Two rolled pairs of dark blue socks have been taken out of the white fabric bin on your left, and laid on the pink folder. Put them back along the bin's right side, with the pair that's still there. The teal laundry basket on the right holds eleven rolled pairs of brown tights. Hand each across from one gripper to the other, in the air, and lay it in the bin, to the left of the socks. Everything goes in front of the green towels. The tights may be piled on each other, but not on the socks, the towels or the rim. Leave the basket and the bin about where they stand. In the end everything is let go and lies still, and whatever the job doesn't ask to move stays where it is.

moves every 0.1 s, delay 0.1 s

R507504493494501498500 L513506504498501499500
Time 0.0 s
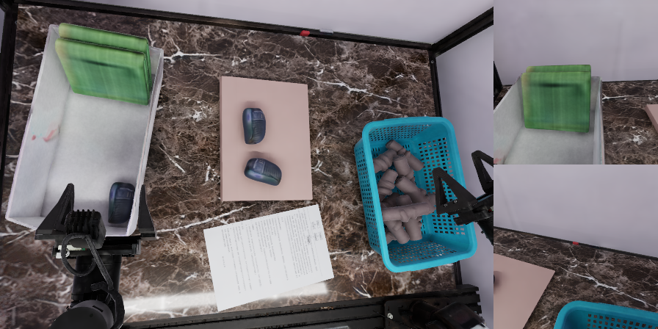C575 R617609273466528590594503534097 L470621260500517599600502500096

R514508485488503497500 L527511508495501499500
R514506485488503497500 L527510509495501498500
R515497485489503497500 L531505512496500496500
R514491487490503498500 L530500513497498494500
R514493487488504497500 L536495515497497492500
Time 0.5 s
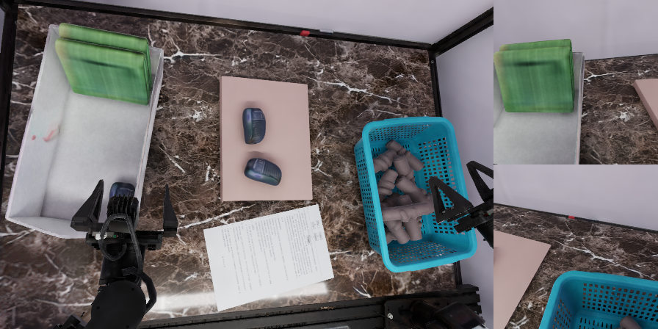C575 R621614268470543585595504531097 L480630262503528596600505495096

R511493489491503498500 L530495513497498493500
R510495488490503498500 L528500512495497494500
R512497489489504498500 L528504512494496495500
R514496488487504497500 L537508513492497495500
R511495492490504497500 L530508511493498496500
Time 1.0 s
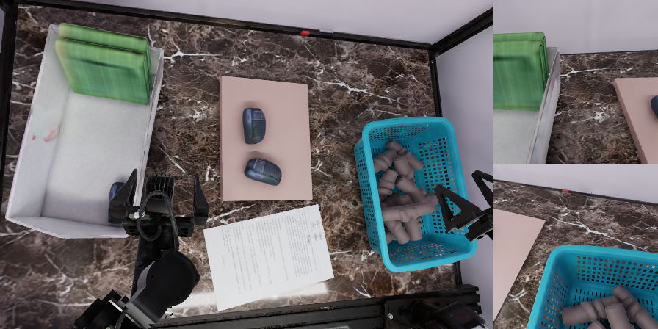C575 R624615264474556579596505528097 L495632267506536593600499494096

R511498491489504497500 L528509510492497497500
R512500489488504497500 L529509510492497498500
R514498488487505496500 L538510513490497498500
R513495491491505497500 L529510509492497499500
R513496490490505496500 L527512508491496500500
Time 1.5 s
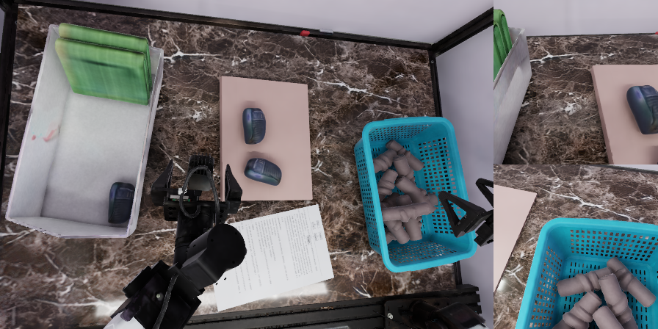C575 R627617261478568570597505525097 L508638272506547588600497494096

R514498489489505496500 L528513508491496500500
R517498489487506495500 L537514512491497500500
R515497491490505496500 L529513509493497501500
R515498489489505496500 L527515507493497502500
R515499487489505496500 L529514507493497502500
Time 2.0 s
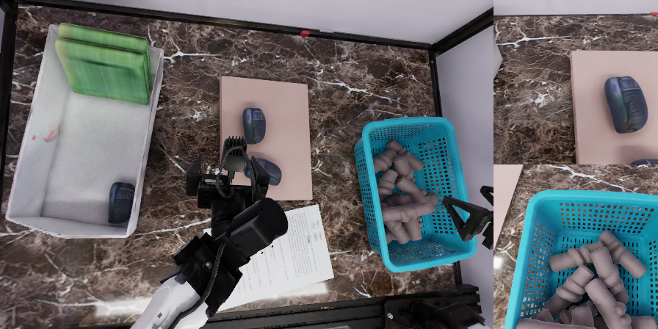C575 R631619258484578560598505521097 L519644276504556583600498496096

R516498487488505495500 L535512510493497502500
R514497488490504496500 L529512508494497502500
R514497488491504496500 L523512505494497503500
R514497488492504496500 L517510503495497503500
R513497489493503496500 L518507504497497502500
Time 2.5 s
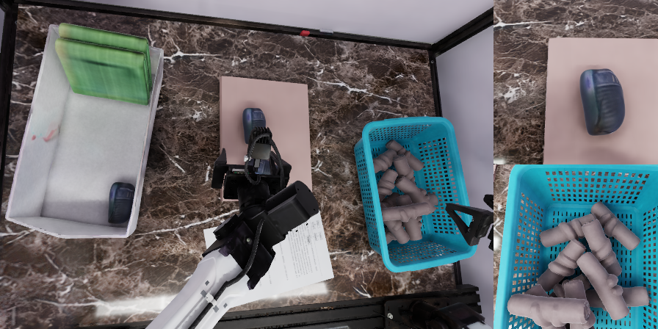C575 R634620254488586549599504517097 L531648280502562579600499498096

R512496491494503496500 L516507503498498502500
R511496493495502497500 L513507502498498502500
R510494494497502497500 L510505502498498502500
R509493495498502497500 L509502502
R508493495498501497500 L508502502
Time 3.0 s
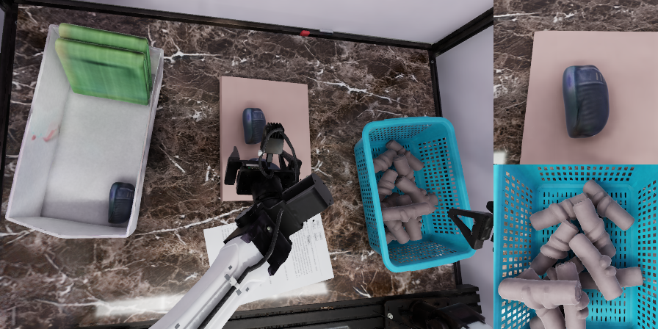C575 R637622251491590543599503513097 L537651282501564577600500499096

R508493496498501497500 L509502501
R508493497498501497500 L509503501499498502500
R508493498499500497500 L507502501
R506492499 L504500500
R506492499
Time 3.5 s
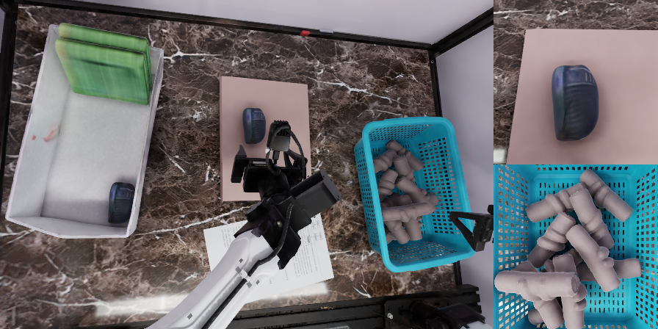C575 R638622250492591540599503512097 L540652283500565576600500499096

R505491500
R505491500 L501498500
R504492501 L501497500
R503496500 L501498500
hold
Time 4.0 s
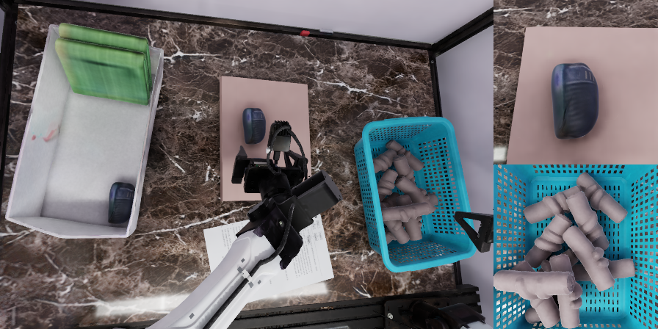C575 R639620250494591541599501513097 L540652282500566576600500500096

hold
L498500502
hold
hold
hold
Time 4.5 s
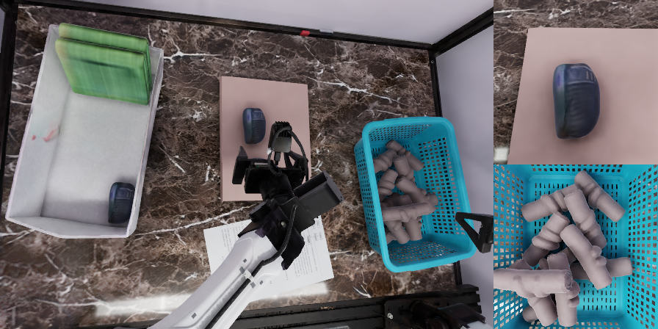C575 R639620250494591540599500513097 L540652282499565576600501501096

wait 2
L500508510500500499490
L500517520500499499490
L501526530501499499493
L502530535501499499500
L502527534501499499500
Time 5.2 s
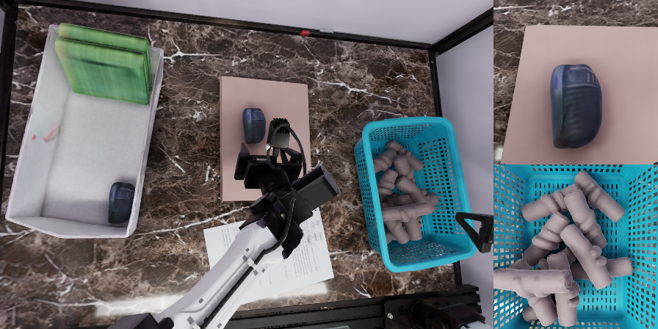C575 R639620250494591540599500513097 L539659288495565575600503503087

L505513524501501497500
L507507519502502496500
L508505516502503496500
L508507517501503496500
L507511516500503497500
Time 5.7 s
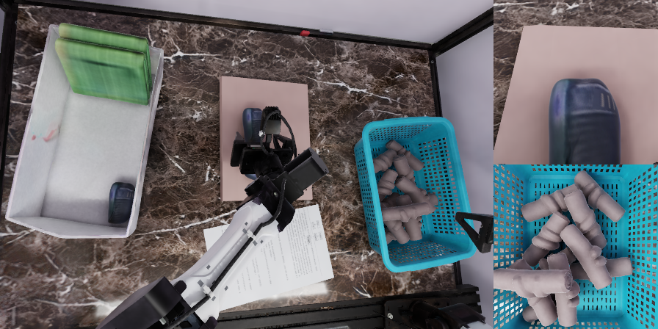C575 R639620250494591540599500513097 L539665295494564576600503505087

L504511514500502497500
L505508512500503497500
L506505511500503497500
L507504512501503497500
L506504512501503497500
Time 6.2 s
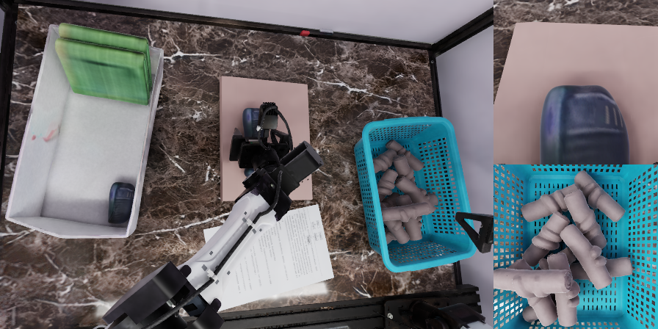C575 R639620250494591540599500513097 L539669298493565576600503506087

L505504510500503497500
L505503508500503497500
L505500506500503497500
L506499505500503497500
L505499504500503497500
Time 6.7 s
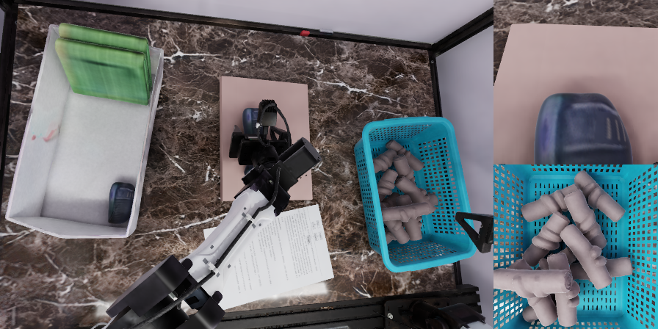C575 R639620250494591540599500513097 L539671299494565576600503506087

L505498504500503497500
L504499504500502498500
L503499503
L502500501
hold
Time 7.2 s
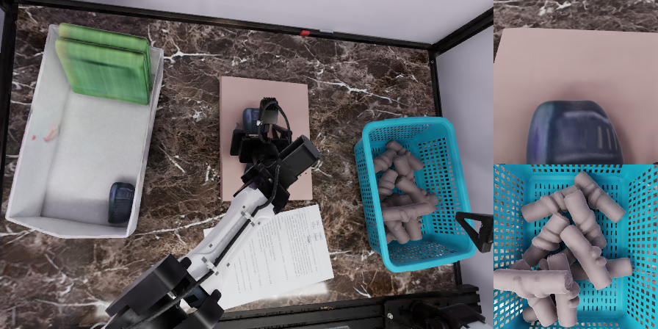C575 R639620250494591541599500513097 L540670301497565576600501504087

hold
hold
L499502499
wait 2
L499501499500500500460
L499501499500500500460
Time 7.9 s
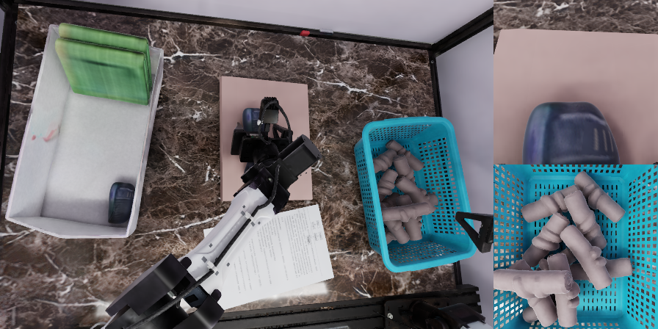C575 R639620250494591541599500513097 L540670301497565576600501503073

L499501499500500500460
L499501499500500500460
L499501499500500500460
L499501499500500500460
L499501499500500501460
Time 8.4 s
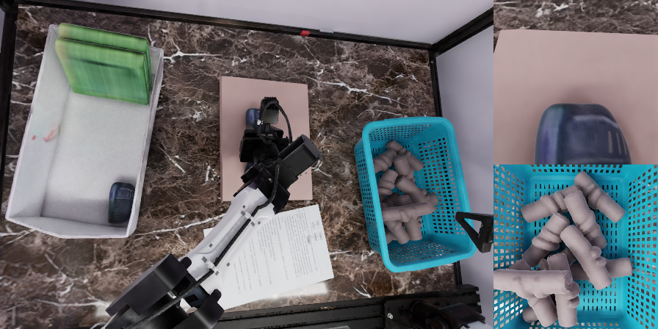C575 R639620250494591541599500513097 L540670301497564576600500503041

L499501499500500501460
L499501499
L498501499
L498501499
L498501499
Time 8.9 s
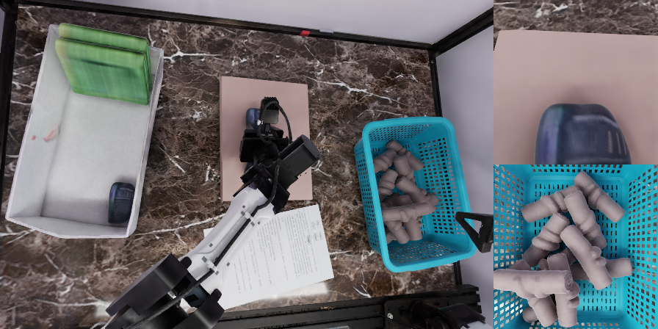C575 R639620250494591541599500513097 L540670301498564577600500503041

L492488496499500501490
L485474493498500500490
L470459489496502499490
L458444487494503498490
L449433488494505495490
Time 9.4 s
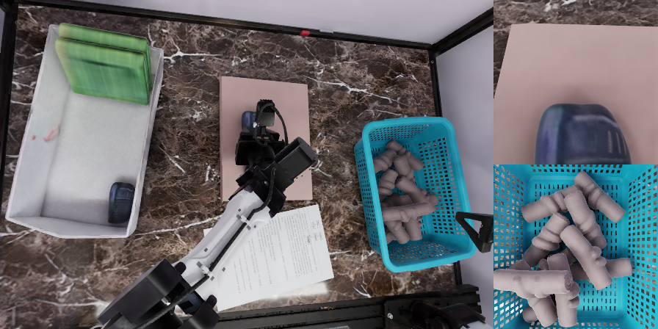C575 R639620250494591541599500513097 L533668297496568573600503502041

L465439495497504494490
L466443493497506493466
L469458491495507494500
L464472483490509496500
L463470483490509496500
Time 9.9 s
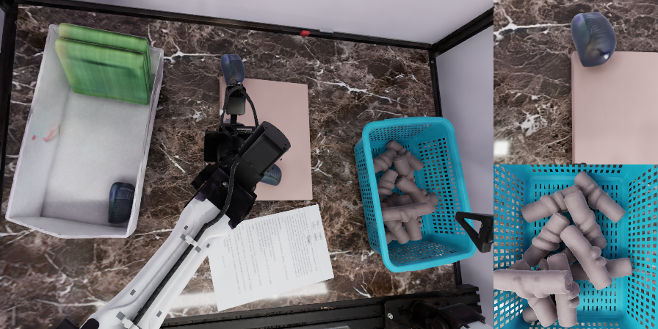C575 R639620250494591541599500513097 L517651295502572569600497499000

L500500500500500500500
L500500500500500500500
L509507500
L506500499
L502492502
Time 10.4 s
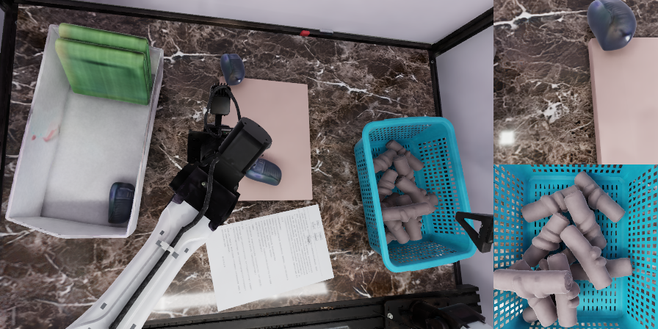C575 R639620250494591541599500513097 L513651294503574567600498498000

L502492502
L509494515504499497540
L516495528507498496540
L522497541510498495540
L526497549513497494540
L523495548514496495540
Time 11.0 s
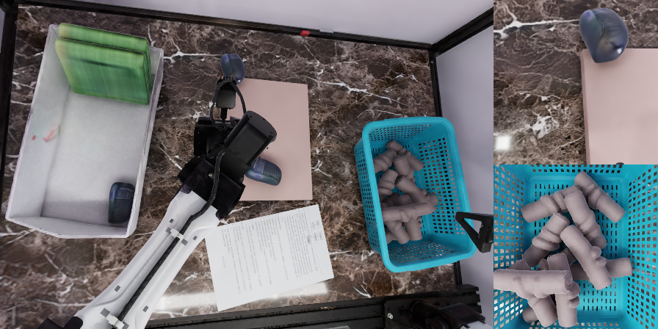C575 R639620250494591541599500513097 L518654301504572570600496499059

L517489538513496495527
L515485534512497496507
L513484530511497496500
L513485531511498496500
L511489527510498497500
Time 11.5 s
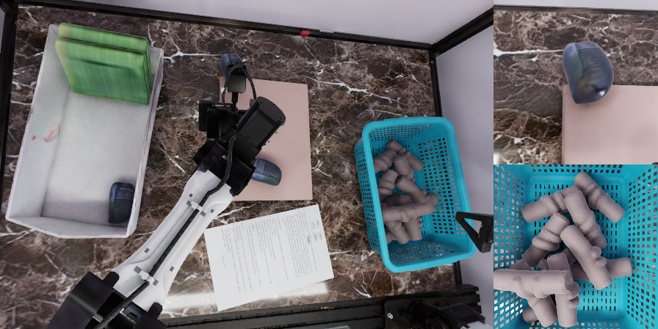C575 R639620250494591541599500513097 L523654311504564576600493501085

L509491523508498498500
L508490521507498498500
L507487520507498497500
L507487519507498497500
L506488518507498498500
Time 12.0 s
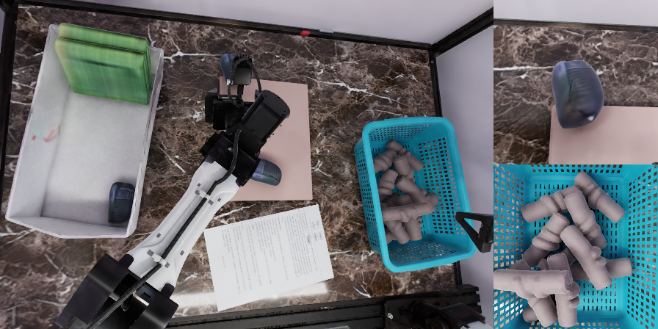C575 R639620250494591541599500513097 L525655316504561579600492501085

L506489518506499498500
L504490515505499498500
L503490512505499498500
L502489510505499498500
L502489510505499498500
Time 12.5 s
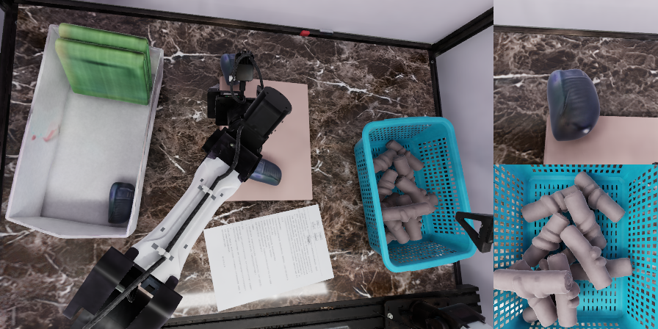C575 R639620250494591541599500513097 L526656318504560580600492501085

L502489509504499498500
L502490509504499499500
L501491508503499499500
L501493506
L500497503
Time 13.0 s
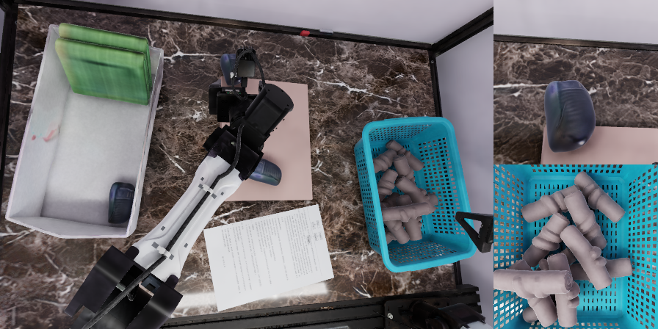C575 R639620250494591541599500513097 L527653320504557582600490502085

hold
hold
hold
hold
hold
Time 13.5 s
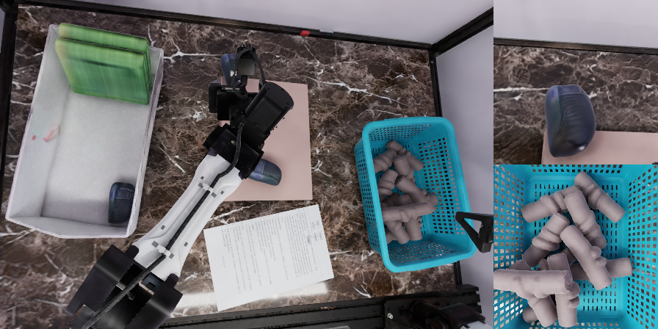C575 R639620250494591541599500513097 L527653321504557582600490502085

hold
L500509508
L500519516499501501500
L499529526498501502500
L498536528497501503500
L499534525496502503500
L501523513496503502500
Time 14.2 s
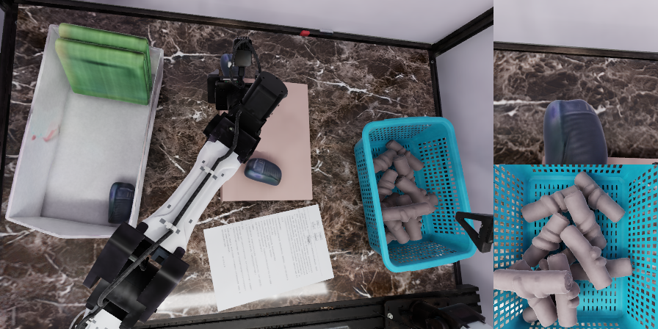C575 R639620250494591541599500513097 L525662331501556583600492504085

L504518507496504502500
L505515505496504501500
L505515507497504500500
L503519505496503501500
L500521503495502502500
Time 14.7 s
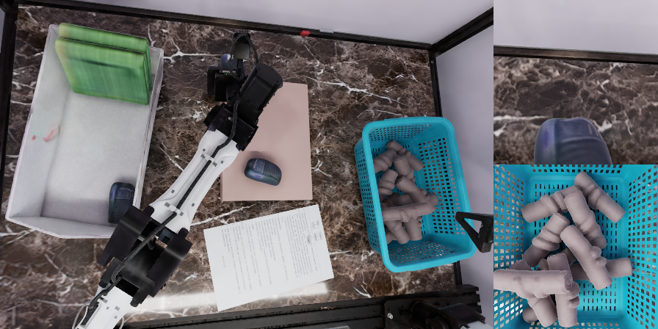C575 R639620250494591541599500513097 L526666335502556583600493503085

L501518502495502501500
L502514501496503501500
L502513500496503501500
L501513501496503501500
L501512501496502500500
